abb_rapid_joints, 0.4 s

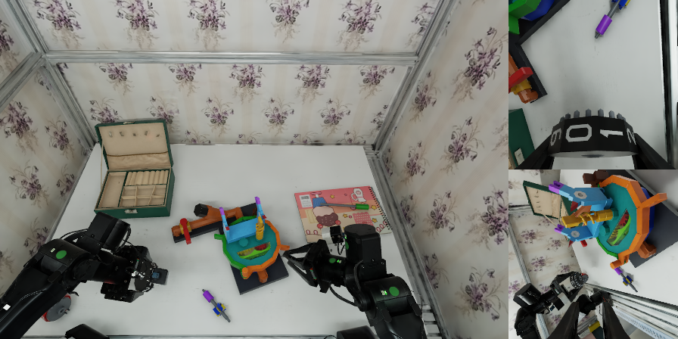R joints 10 38 39 -44 -40 66, 178 -160 204, 44 74 -52, -37 -38 -85, 22. L joints -24 54 49 -66 12 75, 161 197 139, 21 -30 -93, -95 14 -26, 70. Camera -113 -62 867, 65 -1 -76, 0 -100 2
T_ROB_R: MoveAbsJ [9.6,38.5,39.2,-44.4,-40.0,66.2], vmax, fine, tool0;
T_ROB_R: g_MoveTo 21.7;
T_ROB_L: MoveAbsJ [-23.5,54.3,48.8,-66.0,11.7,75.0], vmax, fine, tool0;
T_ROB_L: g_MoveTo 69.6;

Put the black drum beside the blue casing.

T_ROB_R: g_MoveTo 22.4;
T_ROB_L: MoveAbsJ [-7.1,57.6,34.7,-40.4,37.0,80.7], vmax, fine, tool0;
T_ROB_L: g_MoveTo 28.6;
